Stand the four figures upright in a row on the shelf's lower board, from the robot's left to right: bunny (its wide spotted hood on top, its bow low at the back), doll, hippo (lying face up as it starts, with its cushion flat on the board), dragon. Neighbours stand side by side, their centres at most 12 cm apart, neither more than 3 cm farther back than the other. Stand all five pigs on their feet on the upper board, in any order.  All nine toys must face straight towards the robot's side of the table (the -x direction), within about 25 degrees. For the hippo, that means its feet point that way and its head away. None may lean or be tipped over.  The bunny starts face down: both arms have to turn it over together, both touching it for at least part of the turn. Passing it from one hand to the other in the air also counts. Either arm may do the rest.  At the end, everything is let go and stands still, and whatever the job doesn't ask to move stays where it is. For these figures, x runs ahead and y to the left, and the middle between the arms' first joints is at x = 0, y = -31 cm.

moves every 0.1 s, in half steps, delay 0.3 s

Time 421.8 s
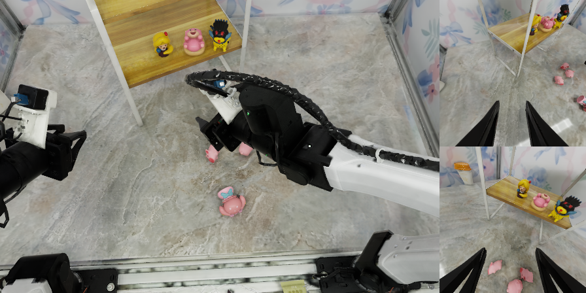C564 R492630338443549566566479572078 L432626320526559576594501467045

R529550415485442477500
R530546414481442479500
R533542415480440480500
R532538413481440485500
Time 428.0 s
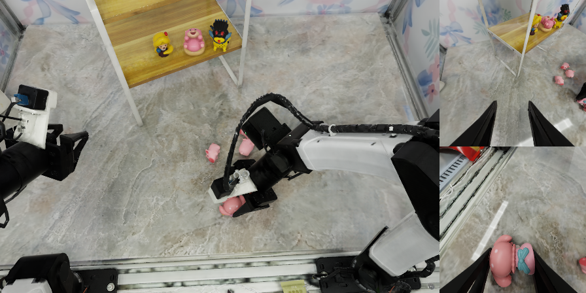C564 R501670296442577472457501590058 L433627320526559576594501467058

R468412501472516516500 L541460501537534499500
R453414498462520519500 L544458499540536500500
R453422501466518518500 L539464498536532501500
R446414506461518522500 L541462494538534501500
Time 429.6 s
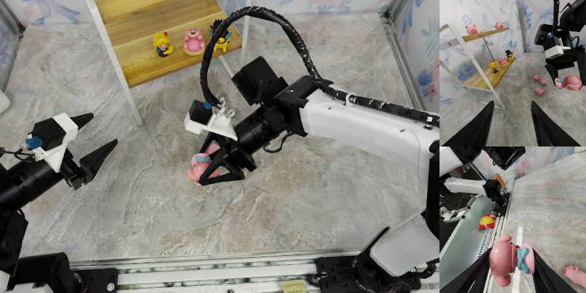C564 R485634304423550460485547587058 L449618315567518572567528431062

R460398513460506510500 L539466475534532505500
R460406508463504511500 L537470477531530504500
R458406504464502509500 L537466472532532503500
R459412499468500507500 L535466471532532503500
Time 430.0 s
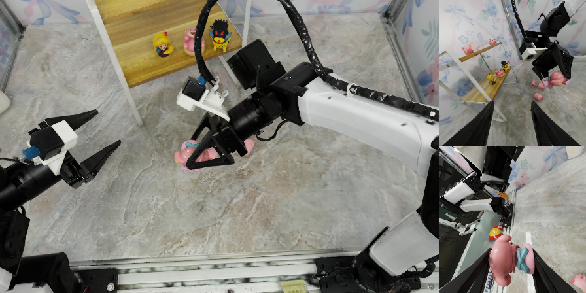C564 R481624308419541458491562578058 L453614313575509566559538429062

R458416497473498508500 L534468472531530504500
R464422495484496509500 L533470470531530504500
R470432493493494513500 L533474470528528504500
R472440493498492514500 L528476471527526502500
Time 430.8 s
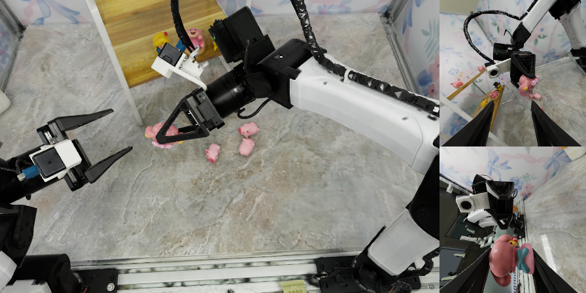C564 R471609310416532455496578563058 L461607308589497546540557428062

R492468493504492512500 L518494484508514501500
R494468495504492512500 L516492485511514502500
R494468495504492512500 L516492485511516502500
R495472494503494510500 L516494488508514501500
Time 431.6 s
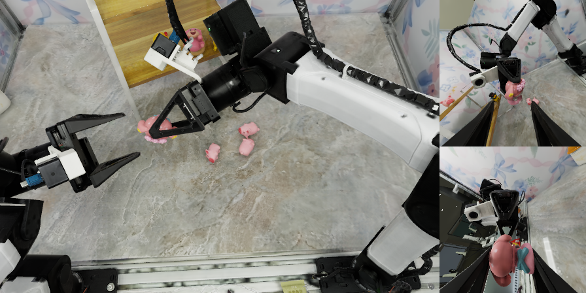C564 R470604310416528453491577563058 L465606305594495534529564429062

L507494492
L505494494
L502494496
L500496497
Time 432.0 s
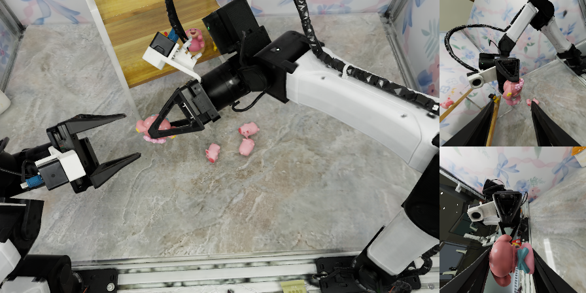C564 R470603310417527452489577563058 L465606305594494532528565429062

hold
hold
hold
L512492516502496496500
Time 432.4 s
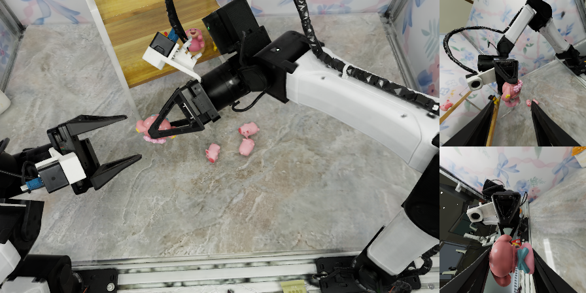C564 R469603309417527452488576564058 L465606304595494531527566430062

L525486529505490494500
L535488533505490494500
L534492535502488496500
L529494528503490498500
L525494523502492499500
L519498518499494498500
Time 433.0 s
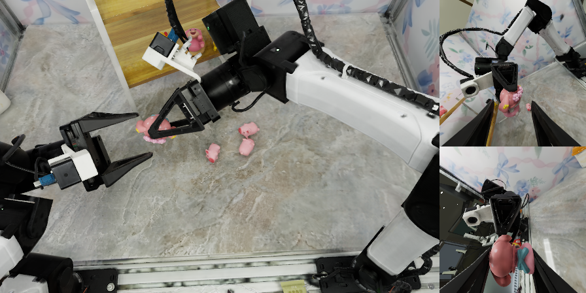C564 R469603309417527452488576564058 L471605305595493529527565429062

L517498512499498498500
L508500511499496498495
L503496510500496500495
L499492508502494499494
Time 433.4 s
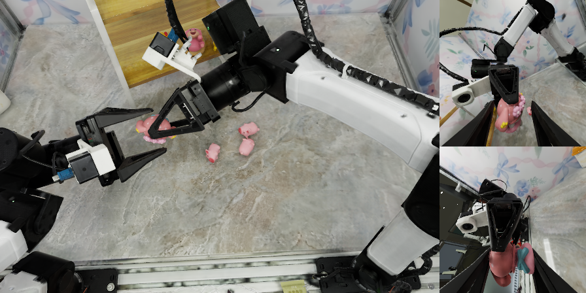C564 R469603309417527452488576564058 L475605307595492529527565429062

L498494507502496499494
L498498507500496500494
L498498507500496500494
L498498507500496500494
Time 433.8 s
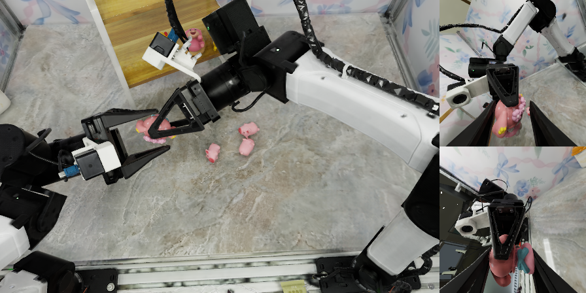C564 R469603310417527452488576564058 L477606307596493529526565428056

L498498507500498500494
L498500504500498500494
L500502503500498500494
L500502500498500501494
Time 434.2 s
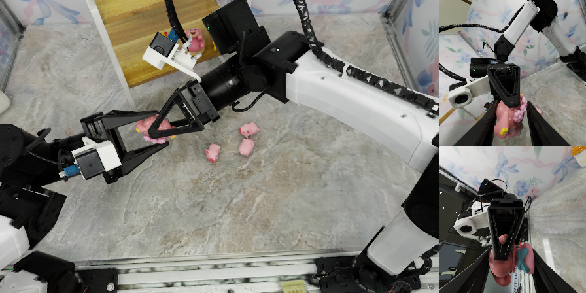C564 R469603310417528452489576564058 L476605308595492530527565429047

L498502501500500500494
L498502501497500500495
L500502500500500500495
R502502499497500500515 L502502499500500500507
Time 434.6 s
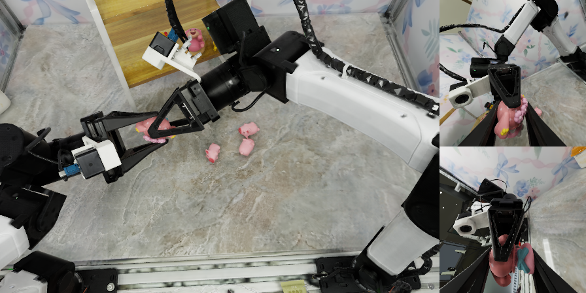C564 R469603310417528452488576564058 L476605308595492530527565429042

R502502499497500500515
R502502499497500500510
hold
hold
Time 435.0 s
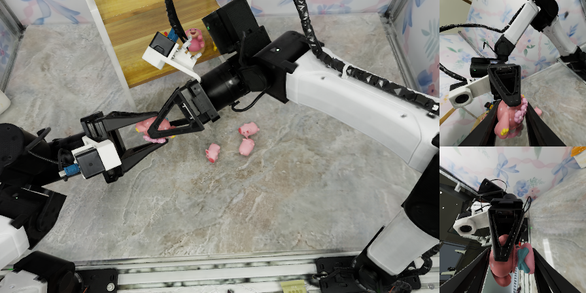C564 R469603310416528452488576564067 L476605308595493530528565429042

hold
R517504499498498497500
R533504500496496495500
R548496506496496498500
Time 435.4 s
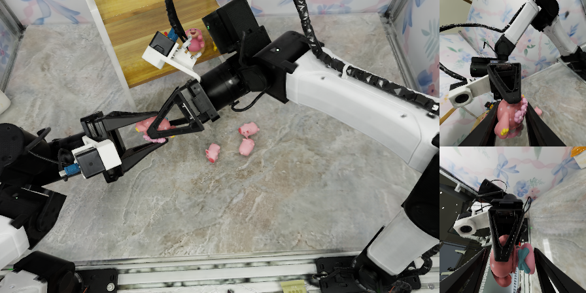C564 R469603310416527452489576564072 L476605308595493530528565429042

R555486513
R548474526502500503500
R537468529504500505500
R522476519 L483506513488500501500
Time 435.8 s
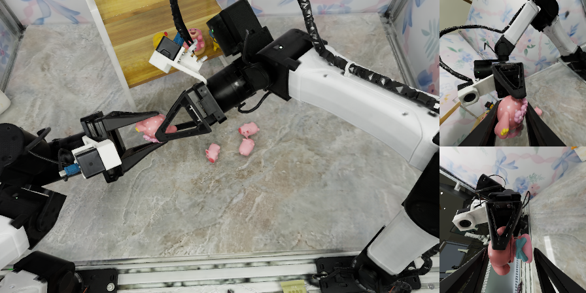C564 R473605310418529451490578562072 L476605308595493531528565429042

R515486506 L465512527478500501500
R517508502510496503495 L447516543472498499500
R522524509520496503495 L441512548468496497500
R524534515527496502494 L444500542471498495500
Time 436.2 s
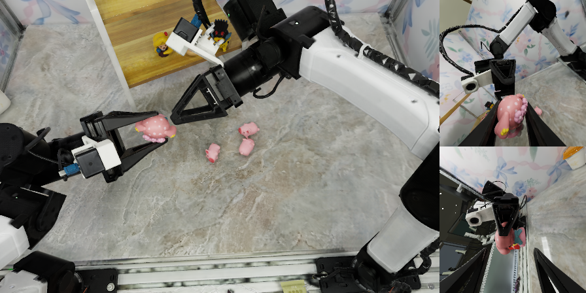C564 R478602315416528453490576564072 L475606309595493532528564429042

R531550521530496500494 L445490540478496491500
R537566525533496497494 L443488541483494491500
R542576526534496495494 L440492546484490492500
R536564521528496494494 L455488534488494494500
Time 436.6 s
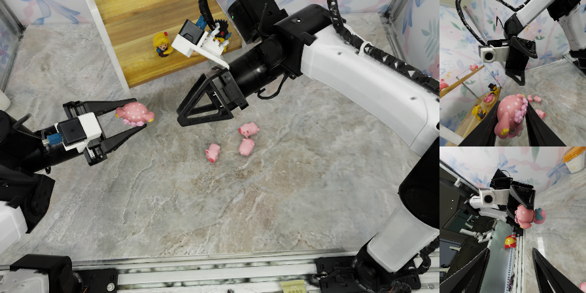C564 R480604316417530454487570570065 L465610319591499541536551422042

R539562521528494494494 L453486534490492493500
R543564523529492495494 L448492537490490493500
R549574525531492494494 L435500547486486491500
R543566520524492492494 L449496536490490493500
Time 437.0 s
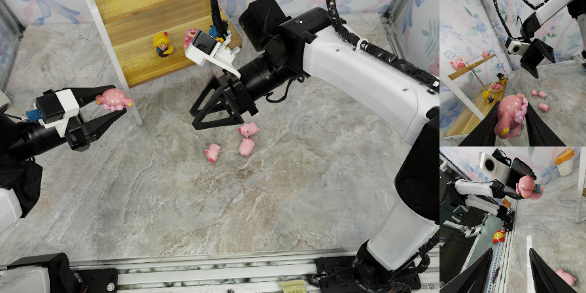C564 R485612320417537458486559580056 L455611326588500548544541420042

R543564517524492492494 L451496538490492490500
R545562519525490493494 L450496543487494490500
R551568524528490494495 L438502554482492486500
R545558519521492494500 L452498542486494488500
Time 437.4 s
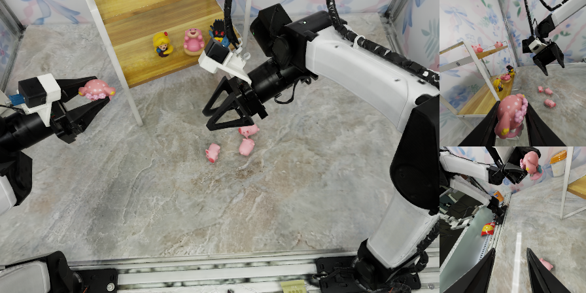C564 R490622324418543462484547587048 L446614333583501556553532422042

R547560519520490493500 L472498549485500487500
R549560521522490493500 L486500561482506486500
R555568526524488492500 L491504580478508484500
R546556518517490492500 L493504560483508488500
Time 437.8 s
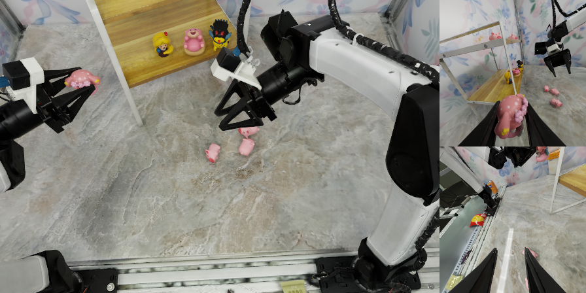C564 R496630328420549466482535592042 L437616341579502562560521423042

R546556518518488494500 L515506556484510489500
R551558517520488493500 L530506560486510491500
R559566521522486493500 L540508575486512491500
R548552514515490493500 L528510557487508493500
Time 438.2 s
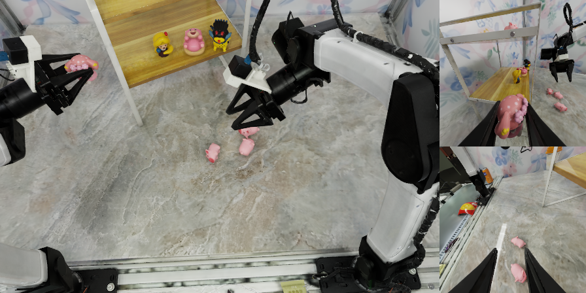C564 R502639334421554470479523595042 L435618352579503561560509421042

R549554515515488493500 L528514547491504494500
R552556518518486494500 L536514541495502496500
R557560522518486494500 L545512546
R558558526515490493500 L546510540
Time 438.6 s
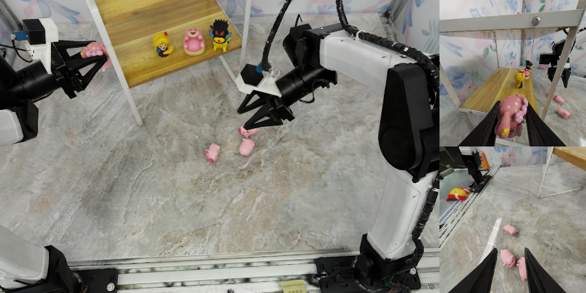C564 R509647338423558473476513596042 L440620362583503556556503417042

R551544524514492495500 L536506531502502499500
R539532521511492494500 L527502522
R531524517508494497500 L523500520
R524514512505494496500 L517498515
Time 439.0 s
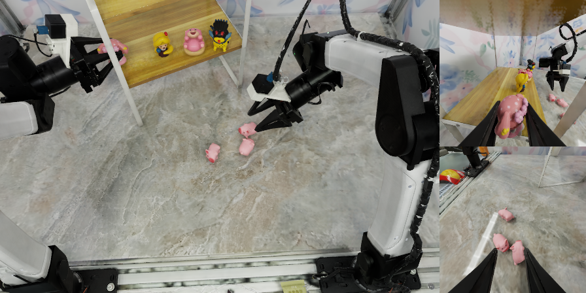C564 R516656342425561475472505596042 L447623367584504555555500416042

R523512507 L514498512
R520510507 L510498510504504499500
R521510504499498496500 L509500508504504499500
R521512501 L510502507
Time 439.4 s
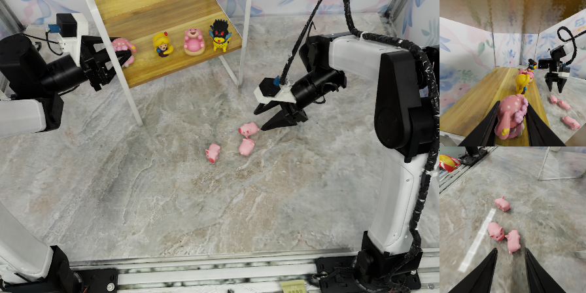C564 R520660345426563477470500595042 L450624369584505555555500416042

R521510501 L511504504
R522514503498498497500 L511506504
R518510501 L511508504
R514504499 L508508504
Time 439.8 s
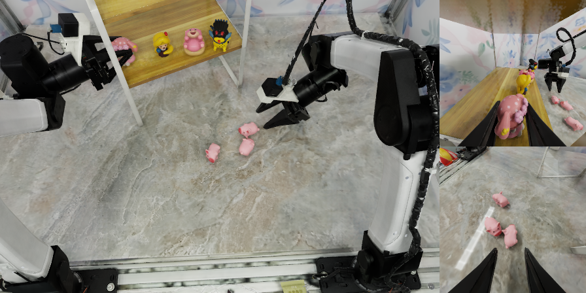C564 R521662347426564478470497595042 L450624369584504555555501416042

R510500497 L508508504
R509500496495498496500 L508508504
R509500496495498496500 L508508504
R511500494495498496500 L508508504
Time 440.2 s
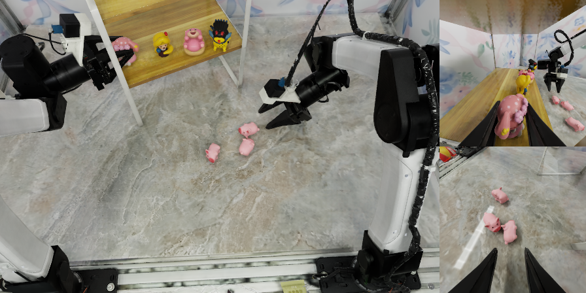C564 R523664348426564479469496595042 L451624369584503554554502416042

R510500493493500498500 L505508504
R507500490493500498500 L504508502
R504500492493500498500 L502508499
R501500494 L502508499
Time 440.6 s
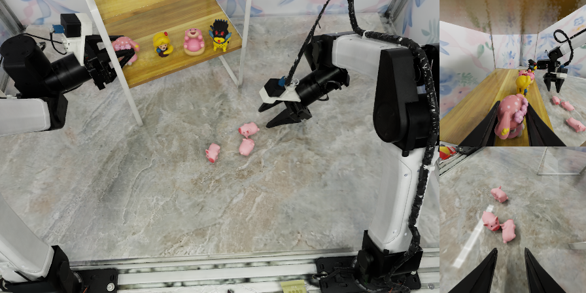C564 R523664348427565479469495595042 L451624370584503554554503416042

L502508499
L500506500
L500506500
L500506500
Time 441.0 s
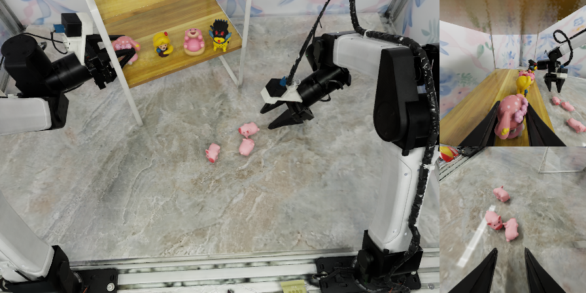C564 R524664347427565477469499595042 L451624370584502554554503416042

L500506500
L500506500
L500506500
L500506500497502500514
L500506500497502500513
L499502498498502501509
L500482497506502501500
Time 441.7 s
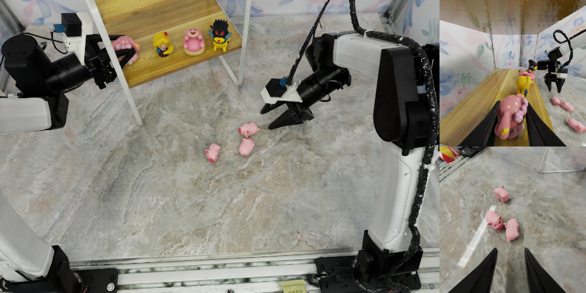C564 R524664347428565477469499595042 L451625370584503554554502416044

L499478496508502501500
L499478496508500501500
R486512501502498499500 L487476487508502501500
R474526502503494498500 L473474478508504501500
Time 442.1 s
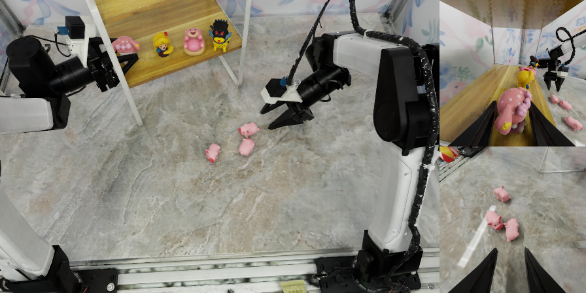C564 R524664347428565477469499595042 L452628371584505553553497416054

R467534503503494498500 L457472463508504501500
R460536500503494498500 L439476453507504502500
R464528499 L435482454504498502500
R473522498 L438486462504496502500
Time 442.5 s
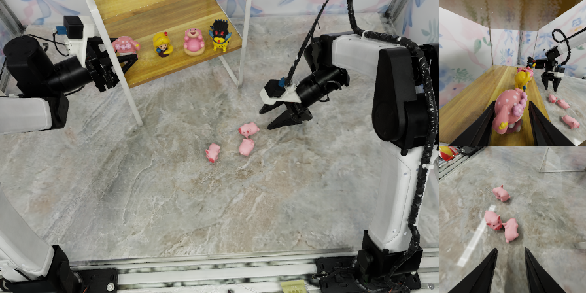C564 R523665347428565476467499595042 L451626369586504551551498414055

R481520492499502498500 L462492473
R488520484496500498500 L482498483
R490514487496500498495 L496500488
R494510489496500498495 L498500491
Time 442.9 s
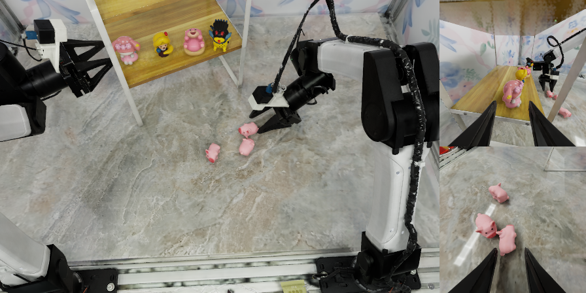C564 R518669347429566475465497594042 L440623364585504553553500415055

R497510492496500498494 L497500492
R498510491496502498494 L497498492
R498510491497502500494 L496498495
R498508491497500500494 L496496498
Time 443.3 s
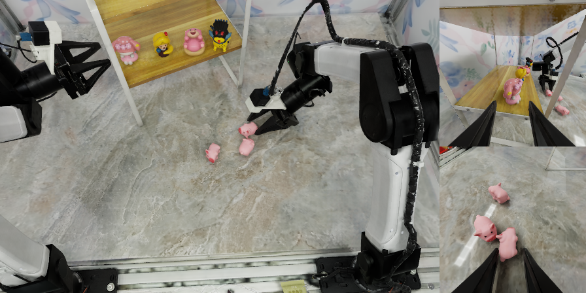C564 R517670346429566475464498593037 L439623363585504552552500415055

R498504494497500500494 L496498501
R497500500500500500494
R497500500500500500494
R500500500500500500494
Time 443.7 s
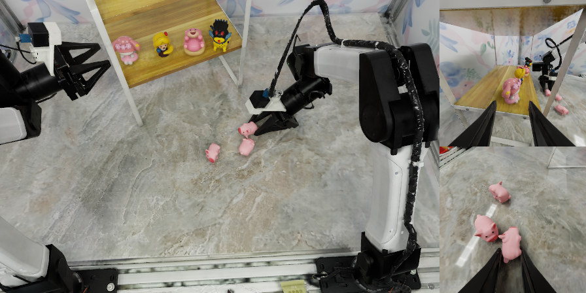C564 R517671345429566474465499594028 L439623362585504553553501415055

R500500500500500500494
R500500500500500500494
R500500500500500500495
R500500500500500500495
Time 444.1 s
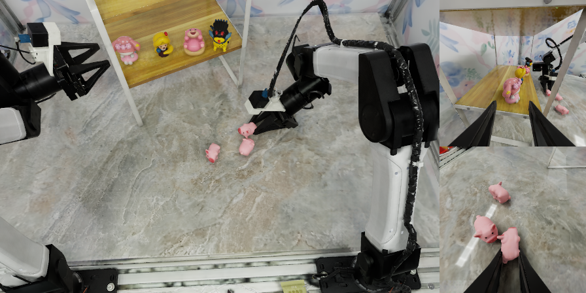C564 R516671345430566474465499594022 L439623362585504553553501415055

R504484495497500500507 L491504482510498507495
R507468490492500499500 L482508463522496516495
R505442486489502498500 L478512441534492525494
R503418490489506498500 L479510430543492533500
R477412487488510501500 L498512431544492534500
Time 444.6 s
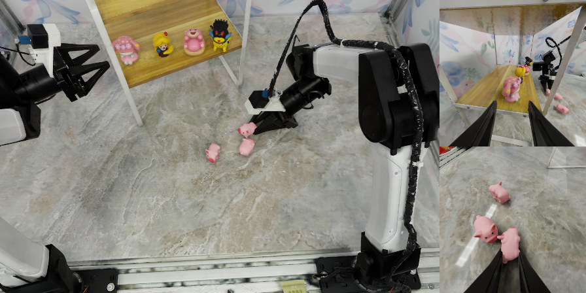C564 R517671345430566474465500594022 L438624361584504554554502416052

R451408479488514504500 L513516437541494534500
R442418476489514506500 L518518454531494527500
R438422464485514507500 L524522462528492527500
R441426462483516508500 L529524468525490526500
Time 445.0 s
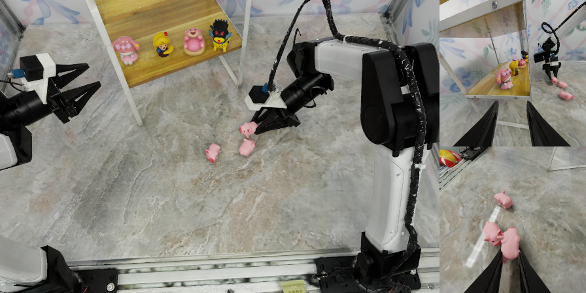C564 R516665343430566471467508594022 L436626350581506559556525421048

R447428463483514508500 L533524470524492525500
R444424462487512510500 L547526469523492527500
R441424462488510511500 L557530466526492531500
R455436471493508510500 L546526475519492525500
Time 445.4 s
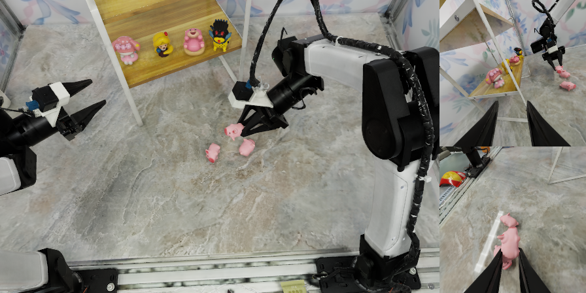C564 R507658336430564468472516595022 L439629342577507563554544428048

R463442475498504511500 L547526479521492527500
R469446476503500513500 L551530481520492530500
R478454481504500512500 L545530483514494525500
R482456489506498511500 L549532482517496529500
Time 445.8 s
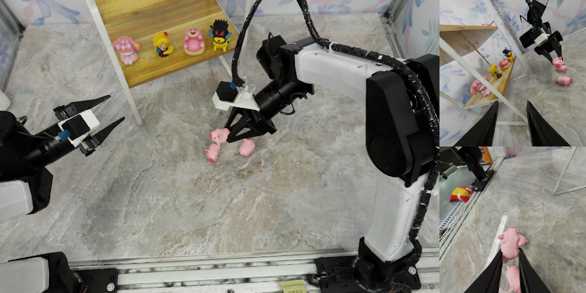C564 R499651330429562466474523594022 L448632335576509564547560436048

R489462498506500511500 L549536485518496534500
R492466503506500511500 L563540480520498540500
R494464505507500512500 L565540480523500543500
R494466505507500512500 L560538487524498545500
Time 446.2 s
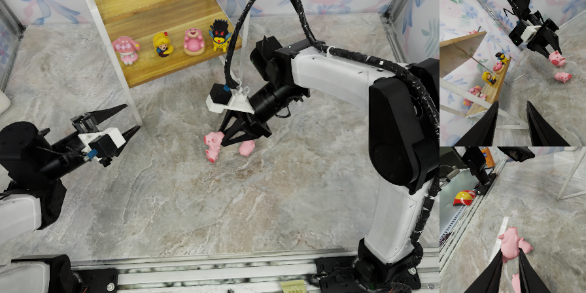C564 R496649327429561465474524593022 L456636331575511566538573444048

R494468505506500511500 L557540489525498546500
R495476504506500508500 L557536489524500545500
R498486504 L554528492524500542500
R500496503 L537520499517498532500
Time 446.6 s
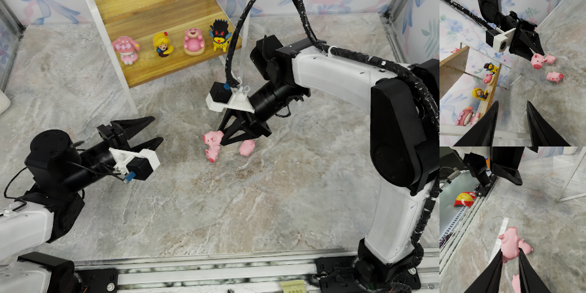C564 R496647327428559465473523594022 L468639326575517564520586453048

L531510504514500525500
L529504505511500517500
L534502499508504514500
L533502497506504511500
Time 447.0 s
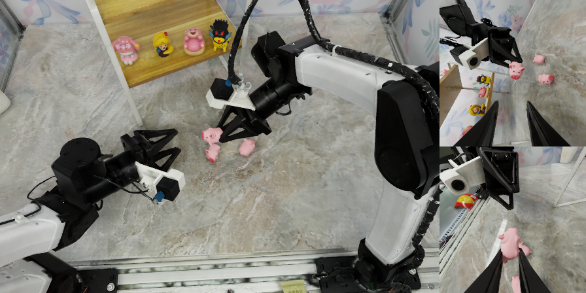C564 R495645327426558466473520594022 L476643323574524563502593463048

L524500502503502508500
L522498503502502506500
L522498503502504506500
L526498501502504506500
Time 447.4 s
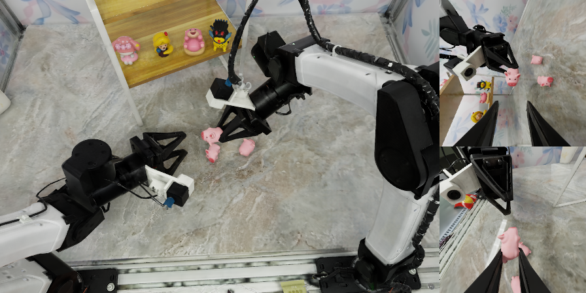C564 R495645327426558466472520594022 L480644321574526563494595468048

L527500499502504506500
L529500498501504504500
L521500501
L515498506
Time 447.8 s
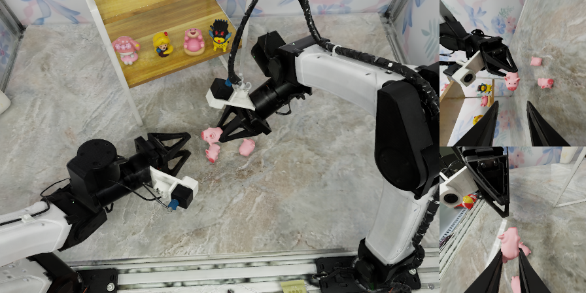C564 R495645327426558466472520594022 L482644321574526562491595470048

L510496507
L512496506
L512496506
L512496506
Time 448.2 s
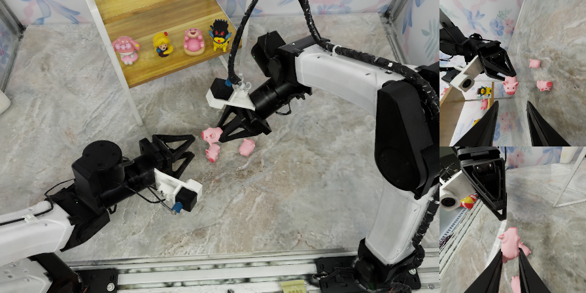C564 R495645327426558466472520594022 L483644320574527561489595471048

L509496506
L506500501
hold
hold
hold
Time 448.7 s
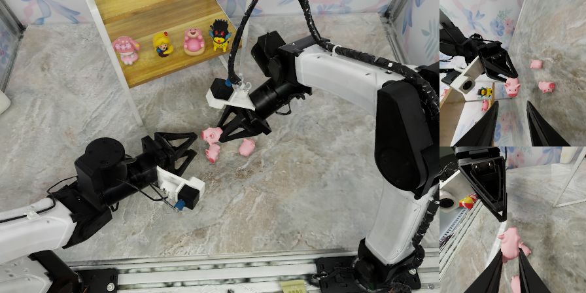C564 R495645327426558466472520594022 L485643321574527561489595471048

hold
L513494513504498495500
L524488525507496492500
L532490529507498492500
L532486529508498491500
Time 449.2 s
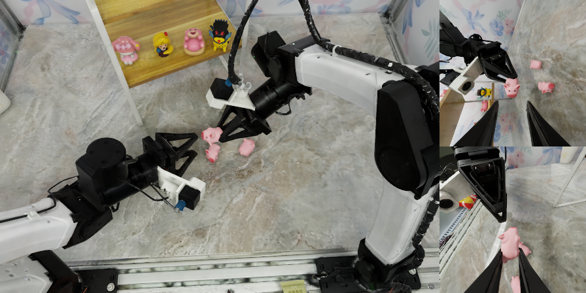C564 R495645327426558466472520594022 L485644321574528561489595471048

L529484525508498491500
L526488521507500492500
L519490515505500494500
L514492512505500496500
